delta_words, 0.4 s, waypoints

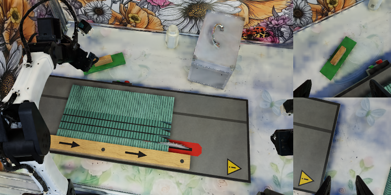R 389 727 223, -2 91 42, 100 -1 7, 38. L -228 721 540, 37 74 56, 80 6 -60, 89. Camera 896, -2 89 45, 100 2 0

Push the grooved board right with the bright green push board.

R left 3 up 4 near 3 ccw 1 tipleft 1 close 1 L right 18 down 53 away 23 tipnear 7 cw 19 tipleft 10 close 1
